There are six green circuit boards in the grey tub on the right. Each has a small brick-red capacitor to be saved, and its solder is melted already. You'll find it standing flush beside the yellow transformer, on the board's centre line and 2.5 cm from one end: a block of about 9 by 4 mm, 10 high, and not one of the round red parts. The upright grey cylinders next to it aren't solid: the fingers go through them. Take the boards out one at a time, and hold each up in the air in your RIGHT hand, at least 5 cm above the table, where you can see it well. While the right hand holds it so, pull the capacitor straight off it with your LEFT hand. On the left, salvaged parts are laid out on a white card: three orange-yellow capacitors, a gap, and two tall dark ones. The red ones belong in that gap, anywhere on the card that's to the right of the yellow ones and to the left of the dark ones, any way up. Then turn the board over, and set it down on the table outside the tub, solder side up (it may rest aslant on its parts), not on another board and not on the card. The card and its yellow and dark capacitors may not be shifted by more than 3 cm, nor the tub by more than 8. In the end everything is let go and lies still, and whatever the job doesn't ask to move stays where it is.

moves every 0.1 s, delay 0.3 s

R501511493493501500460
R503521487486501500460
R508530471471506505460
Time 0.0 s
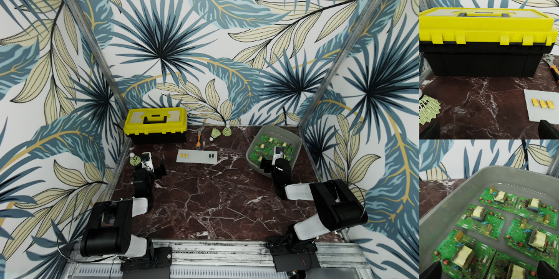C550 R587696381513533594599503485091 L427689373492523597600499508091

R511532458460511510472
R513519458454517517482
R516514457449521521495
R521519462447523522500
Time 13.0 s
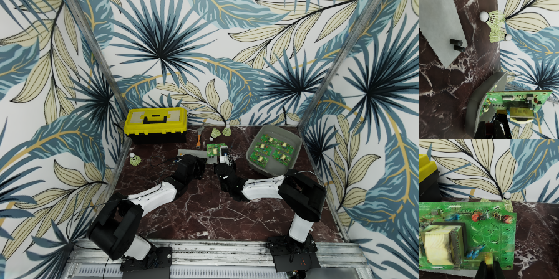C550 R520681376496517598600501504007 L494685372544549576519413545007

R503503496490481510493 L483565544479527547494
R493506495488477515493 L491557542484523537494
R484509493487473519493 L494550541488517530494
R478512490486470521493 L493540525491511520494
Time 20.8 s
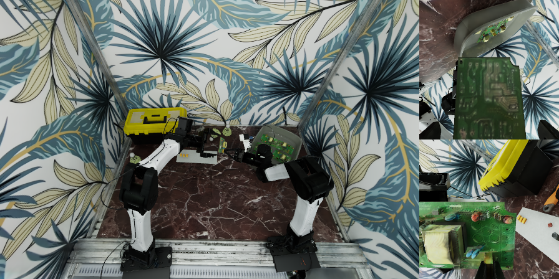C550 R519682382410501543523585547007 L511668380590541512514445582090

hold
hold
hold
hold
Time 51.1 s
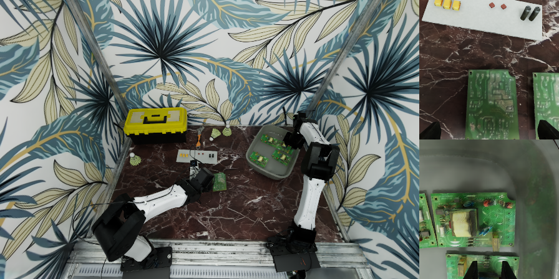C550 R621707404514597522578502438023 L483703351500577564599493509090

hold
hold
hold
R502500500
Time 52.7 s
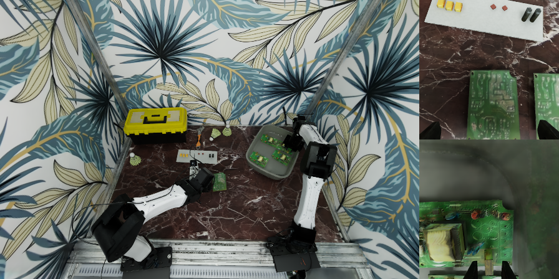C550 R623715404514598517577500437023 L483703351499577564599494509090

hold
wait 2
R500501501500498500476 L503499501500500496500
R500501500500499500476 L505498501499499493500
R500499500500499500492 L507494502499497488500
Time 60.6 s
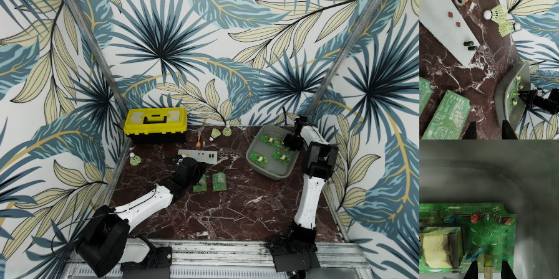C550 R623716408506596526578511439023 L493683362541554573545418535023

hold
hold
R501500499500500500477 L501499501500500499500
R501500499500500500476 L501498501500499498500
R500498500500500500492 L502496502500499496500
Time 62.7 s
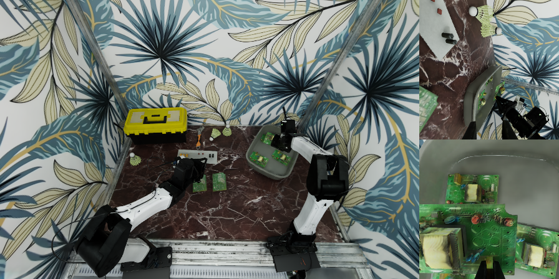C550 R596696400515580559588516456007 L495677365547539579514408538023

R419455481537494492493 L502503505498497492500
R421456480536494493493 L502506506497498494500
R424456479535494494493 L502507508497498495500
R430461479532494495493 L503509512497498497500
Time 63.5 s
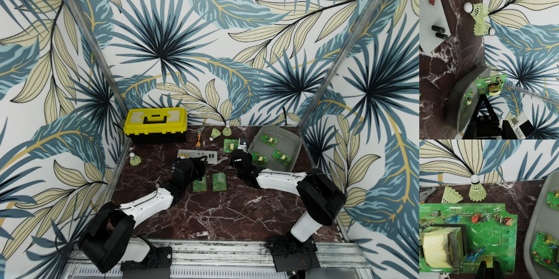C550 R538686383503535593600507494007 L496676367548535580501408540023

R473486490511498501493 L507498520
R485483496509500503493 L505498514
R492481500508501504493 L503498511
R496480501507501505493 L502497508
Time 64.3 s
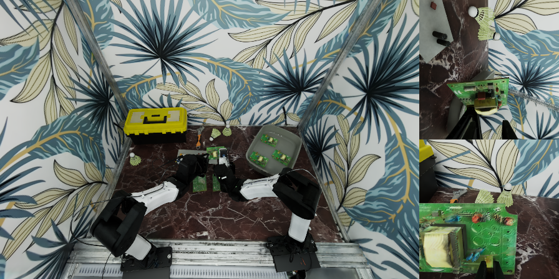C550 R519687376496521598600496504007 L498680373547537580501409542023

R497489500503500503493 L502499503
R498491500502500502493 L501499501
R499494500
R500496500
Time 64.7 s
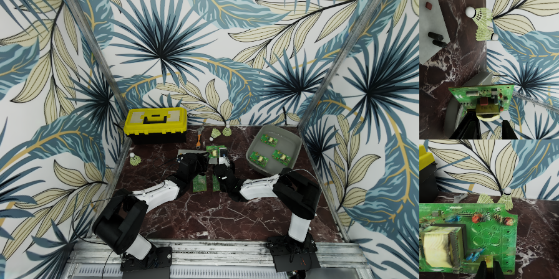C550 R519685377497519598600499504007 L498679374546537581500409542023

R500497500
R500497500
R500497500
R500497500
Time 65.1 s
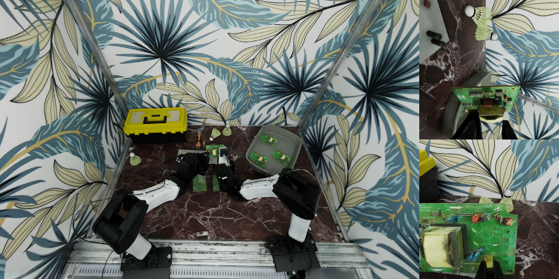C550 R518684377497517598600500503007 L499679375547536581499409542023

R500498500
hold
hold
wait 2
L501502504499500500500
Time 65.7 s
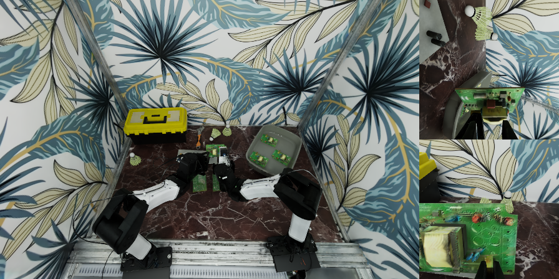C550 R518683377497517599600500503007 L499679375547536581499409542023

L503503507
L505505511498499501500
L506508513
L504508512
L502509509
L500505504
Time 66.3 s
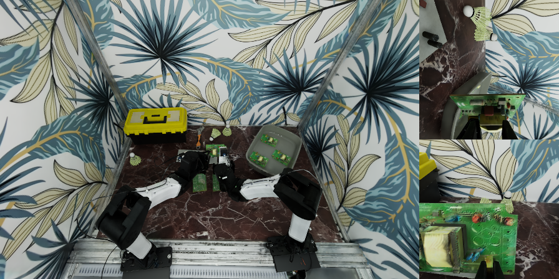C550 R518683377497517599600500503007 L500679378547536581499409542023

L500502501
hold
hold
hold
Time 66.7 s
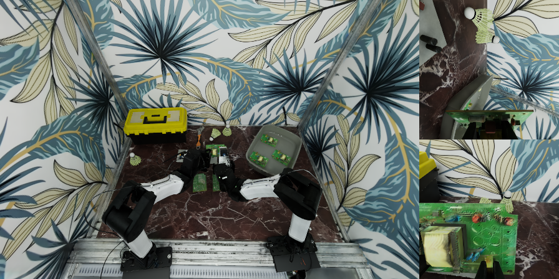C550 R519684377497517598600500503007 L501681381546538580499410543023

L500501499499500500477
L500501499499500500477
L499499496500500500493
L498497494500500500494
L496495487501500500494
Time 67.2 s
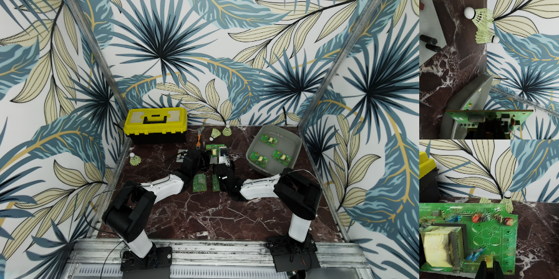C550 R519684377497517598600500503007 L501681381546538580499410543007

L495493481501501500494
L492491475
L491489474502501499494
L494492477
L496496480
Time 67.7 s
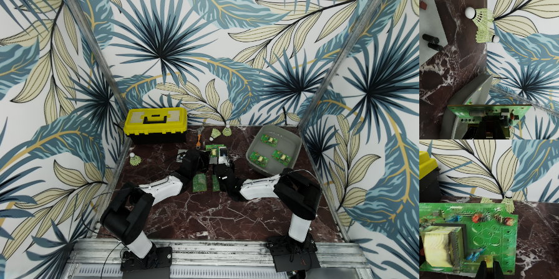C550 R518684377496517598600500504007 L500680378546537581499410543006

L498500487
L498503490
L498505491
L498505491
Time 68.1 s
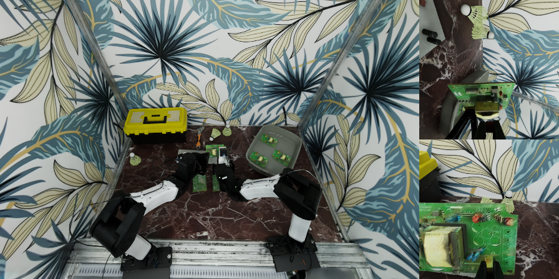C550 R518684377496517598600500504007 L498676374547534581498408540006

L498505492
L498504492
L498503494
L498501496
L499501498
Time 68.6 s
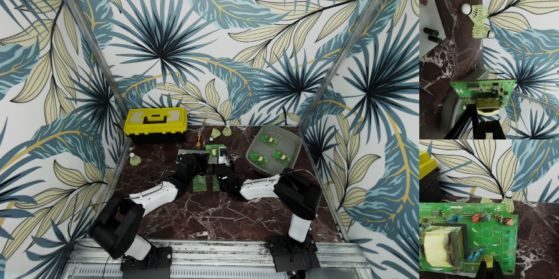C550 R518684377496517598600500504007 L498677373548535581498409541007

hold
hold
hold
hold
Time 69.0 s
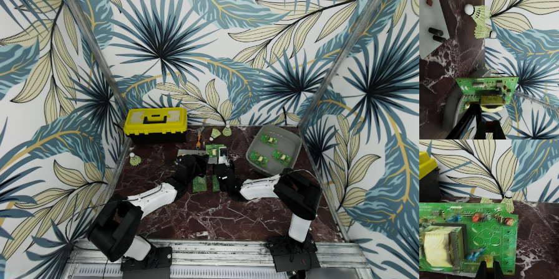C550 R518684377496517598600500504007 L498677371547536581498409541007

R503499500499499500493 L496517498497509510494
R505498500 L491534495493517521494
R511494500499497500493 L475550505489522533494
R516491499498496500493 L460558517487524541494
R518491498497493502493 L454562533485525547494
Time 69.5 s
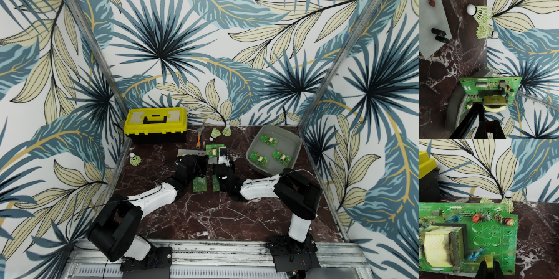C550 R518684377496517598600500504007 L497679371548539579503410543007

R515493498495489505493 L453567539482526550494
R509496497494484509493 L463565545482526549494
R503498496492481513493 L469562548482526546494
R493500494491477519493 L478554546486521537494
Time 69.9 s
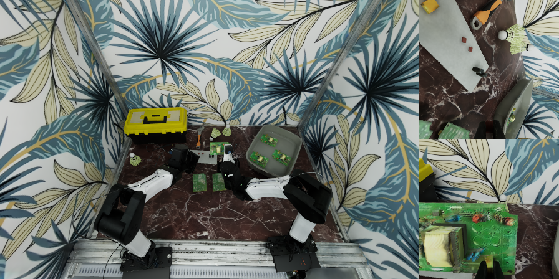C550 R524679377495517598600502505007 L483693381539564566542424549007

R484501492489473523493 L483548544490517530494
R478503490488470526493 L485539526493511520494
R475503489488468528493 L488531514495506513494
R475501487488466529493 L490523502495503508494
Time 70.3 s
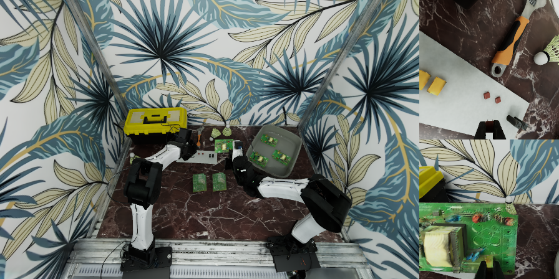C550 R529676379480520596597516517007 L477708400522583552577453543007

R475496487489465531493 L492516502496502505494
R476492487489465532493 L494512503498501503494
R477492487490465532493 L494511502498501502494
R479498486489466530493 L494512501497501502514
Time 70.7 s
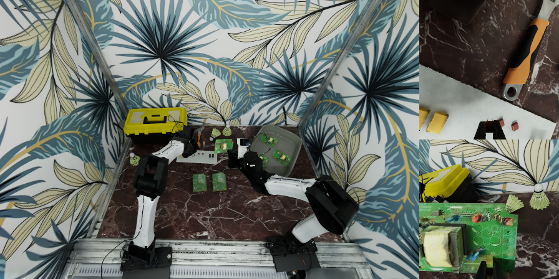C550 R526678381454522586584541535007 L475715405515587547584464540007

R481499486490467528493 L494513500497501502512
R483497488491470526493 L495509492493500500509
R485493490493473524493 L497504484490500498500
R486491493495477521493 L509484474485498488500
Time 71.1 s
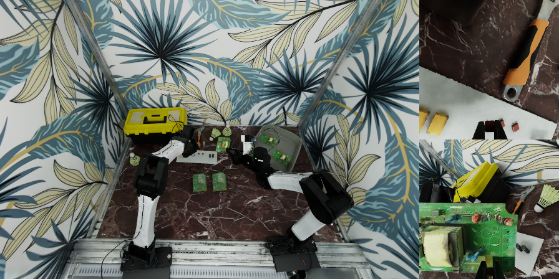C550 R524679382429513569558567546007 L475715405515587547585464539013

R489493494497480517493 L519463466482496479500
R492497494498485512493 L533434466481493467540
R494501495498489508493 L543410468481490458540
R495500494500492505493 L551402474481489451540
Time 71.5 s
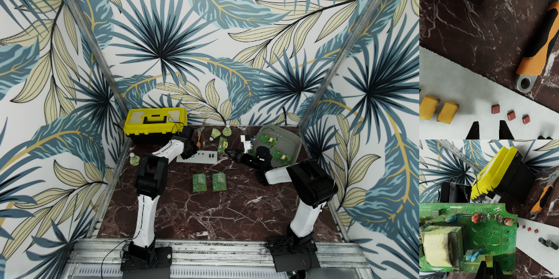C550 R520682383416503554533582547007 L475716400517591538584466543018

R495499494501494503493 L555406475479489447534
R497500494501495502493 L554419473477491446524
R497501495501495501493 L552426473476492447508
R497502495500496501493 L545435474478494453500
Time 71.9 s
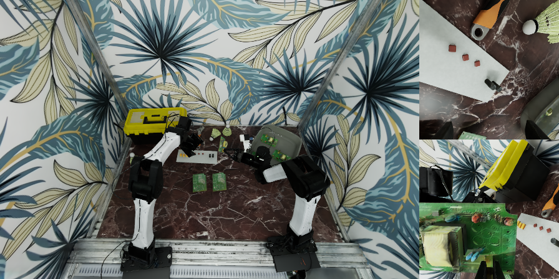C550 R519683384412498548523586546007 L487693394547584528563446556075

R497502496500496501493 L541441474481496459500
R498503497500497500493 L530456476486498470500
R499502498 L524470476490501479500
L515477484495502487500
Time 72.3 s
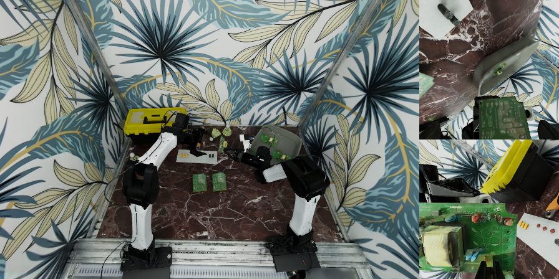C550 R519682383411497546521586547007 L500676386577560519528440575090

L509482492499502491500
L505483496501502493500
L504485495501502495500
L503486494501503495500
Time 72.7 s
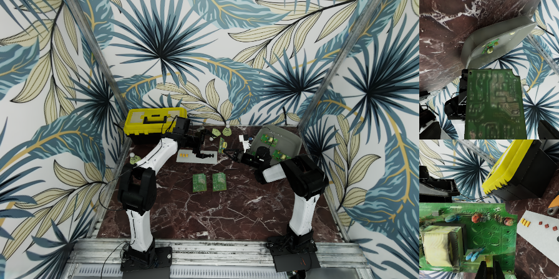C550 R518683383410496544520586548007 L507671381586548516516446582090

L503486494501503496500
L503488495501502496500
L502492496501502498500
L501496498
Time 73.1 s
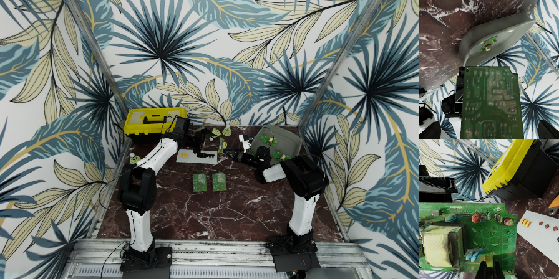C550 R518683383410496544520586548007 L507669381587546515514445583090

hold
hold
hold
hold
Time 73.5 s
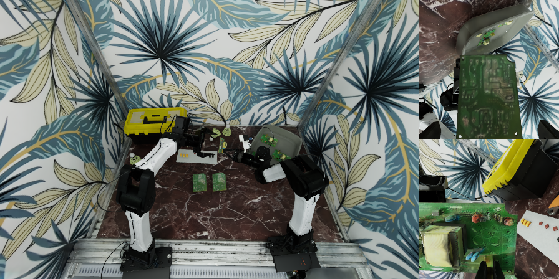C550 R518683383410496544520586548007 L508666380589543514514444582090

L505503501499500500500
L511504502499501500500
L520507503498503499500
L526511506497504499500
L525516508497503500500
L520520508496502500500
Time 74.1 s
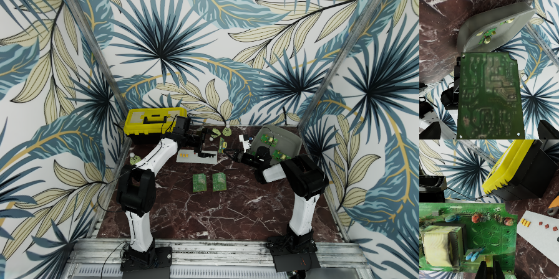C550 R518683383410496544520585548007 L509666379589543513515444581090

L511517507496501500500
L505511509
L502508509
L502509507
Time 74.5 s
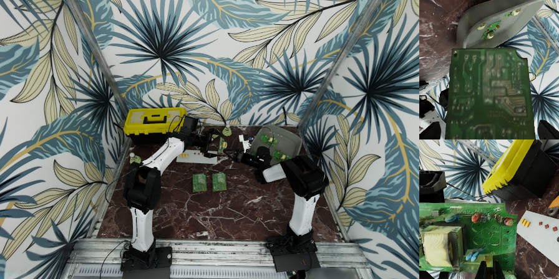C550 R518683383410496544520585548007 L516667378590543508519445581090

L501511506
L501512506
L501510505
L501505504
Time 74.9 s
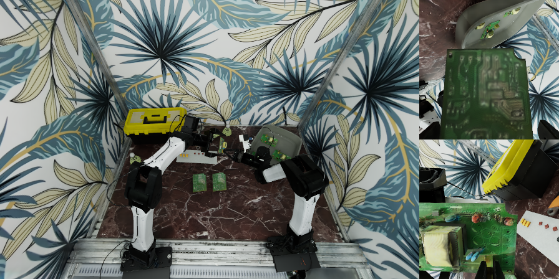C550 R518683383410496544520585548007 L517667379590542508519445581090

L500500503
L500497502
hold
hold
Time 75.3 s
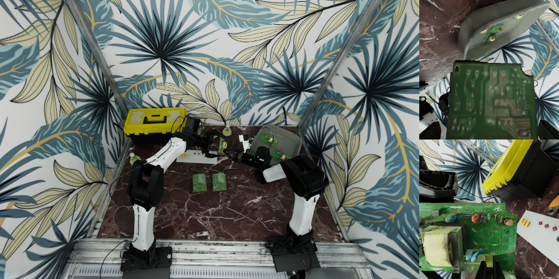C550 R518683383410497544520586548007 L518671380590543507519447583090

hold
L499500500500500501460
L499500500500500501460
L499500500500500500460
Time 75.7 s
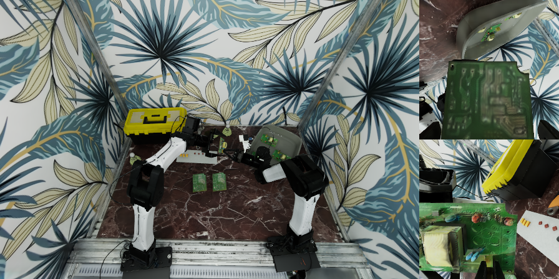C550 R518683383410497544520586548007 L518670380590543507519446582090

R499501498 L500500500500500500460
R499501498 L500501500500500500460
R500500497500499500517 L500501499
R501499496501498501517
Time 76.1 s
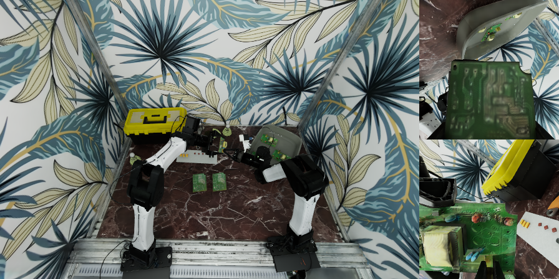C550 R518682383410496544520585548007 L518670380590543507519447582072

R508503492499498500514 L494506497502502503490
R514506489498498499500 L489512495503503506490
R526523488489501493500 L473523492511505515490
R533533488483503488500 L459532491518507523490
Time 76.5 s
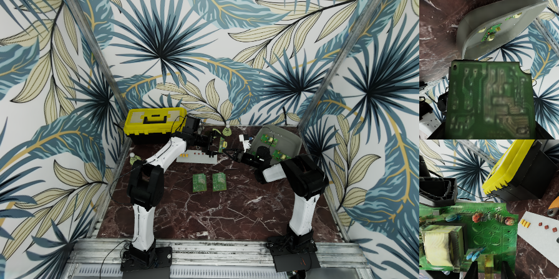C550 R518682383410496544520585548023 L518670380590543507519446582072

R540537490475507481500 L441537492528507534490
R544542492470511476500 L430538490535508542490
R547542494465514470500 L425535481541510550490
R549542498462516466500 L423528479546513555490
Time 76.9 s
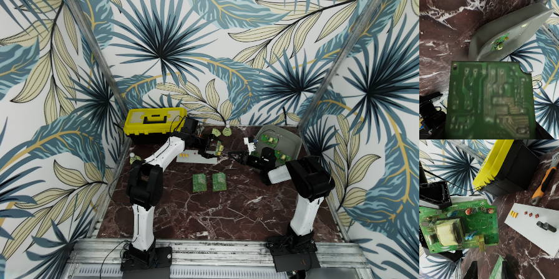C550 R527688381412506547527588539023 L511677379584553508530441575072

R553537503459519462500 L423525476548513558490
R558535501457520460500 L423524479549513559490
R561535497455521458500 L430525479547511555490
R563537495453522458500 L438522482546510551490
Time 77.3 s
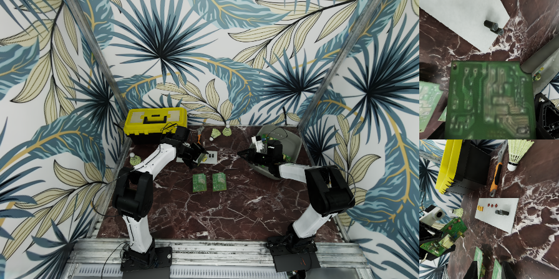C550 R541692384425539553552584511023 L489692372555580524563441550072

R560542494453521459500 L448525484538509541490
R558540492454521461500 L456526485532507534490
R552536494459519466500 L470522491521504523490
R547532496464518469500 L480518493514503515490
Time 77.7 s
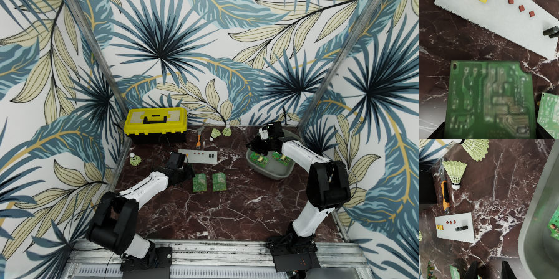C550 R557691393457576548576559474023 L468707357519585549592468520072

R536532500472515476500 L489504503511501508490
R528532504479513482500 L493501505508500505490
R519530497485509488500 L495499505505499504519
R514526492488507492500 L495499503504499504519
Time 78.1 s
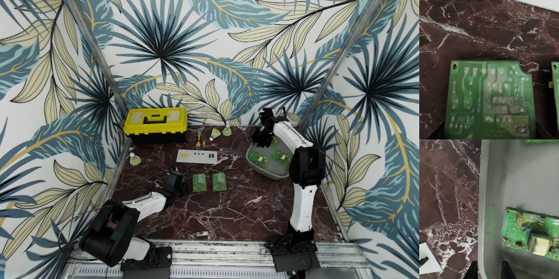C550 R568697402489596527582524449023 L459718350505581559599487510072

R511520485490505494500 L494500500503499504517
R509516486492504495500 L493502498501499505500
R508513486493503496500 L490502489497499506500
R507513486493503496500 L488501481493499507500
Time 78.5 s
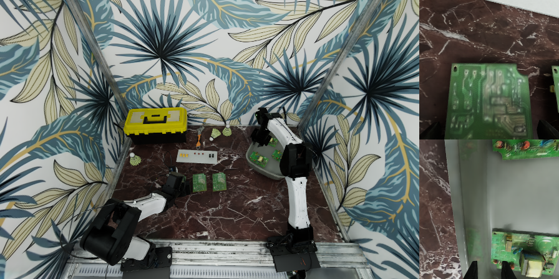C550 R571703406499598518581511442023 L459718351505578562599487509090

R507512487493503497500 L489485481494499507500
R507510488493503497500 L491467486498499506500
R506510488493503497500 L495455497504499503500
R506510488493503497500 L497454503507498501500
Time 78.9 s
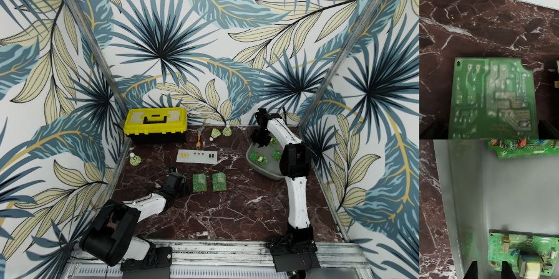C550 R572704405500599517580510441023 L458719349503581559599489509090

R505510489494503497500 L495473500503498502500
R504507492496502498500 L494488497501498503500
R502504495497501498500 L493498495499498504500
R501503496 L493499495500498504500
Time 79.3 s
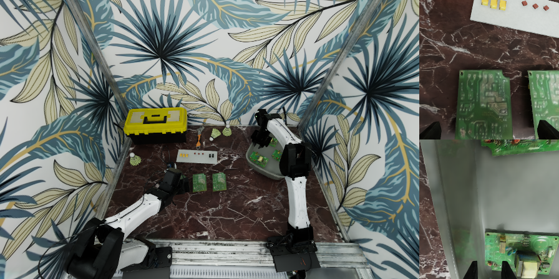C550 R573705404502599514580507440023 L459705350505577564599487508090

R501502497 L494498497501498503500
L494497498501498503500
R499499501 L495497499501498502500
R499499501 L496498499
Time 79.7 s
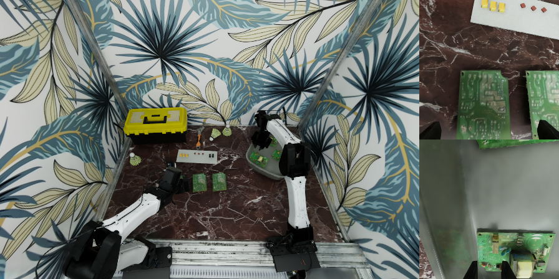C550 R574707402504599511579503439023 L459704349504578563599488508090

R499499501 L498499499
hold
R499499501
R500499501
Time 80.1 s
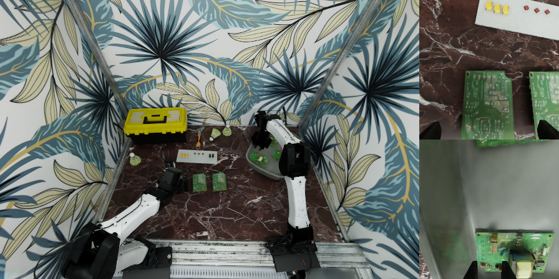C550 R574707402504599510579503439023 L457703349502577564599490509090

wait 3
R500501500
R501503499500500500500
R503511498498500500500
R503515498497501500500
R503521499495500500500
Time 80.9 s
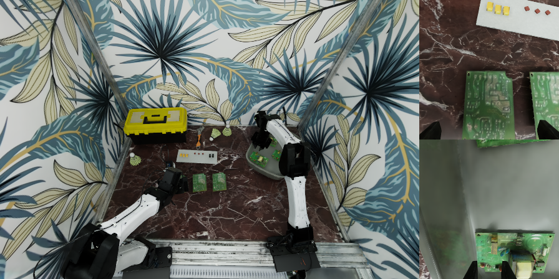C550 R574707402504599510579503439023 L457702349501577564599490509090

R502528498494500499500
R501527499494500500500
R500518500496500500500
R500506503
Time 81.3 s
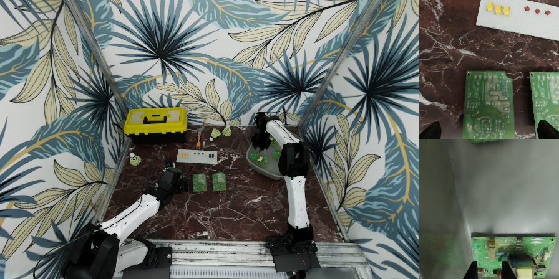C550 R574711401505600507579501438023 L457702349501577564599490509090

R500500503
hold
hold
hold
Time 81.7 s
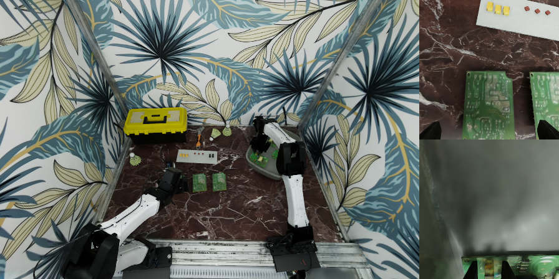C550 R574717401505600503579498438023 L457702349501577564599490509090

R500501500500500500476
R500501499499500500476
R500501499500500500492
R499501500500500501493
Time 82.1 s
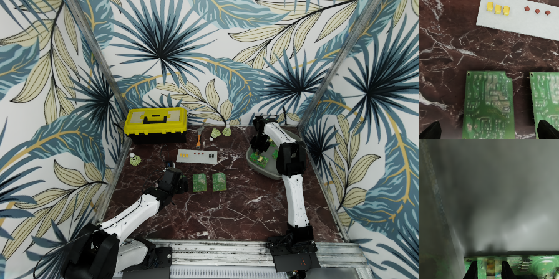C550 R574717401505600503579498438015 L457703349501577564599490509090

R499502499500500501493
R499502499500500501493
R499499500
R499497500501500501493
R499483499503500501493
R499468498506500502493
R501449497509497501493
R502431498512495500493
R500423502515488497493 L500501500
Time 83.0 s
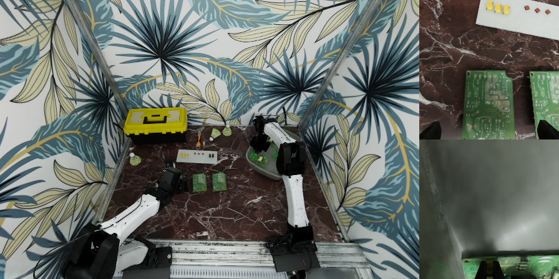C550 R575716401506600503579498438007 L457703349502577564599490509090

R499426500514482493493 L501501499
R497443495511473487493 L505500499499499496460
R493458491508466482493 L509498499498499492460
R487468485506458477493 L515494500497498487460
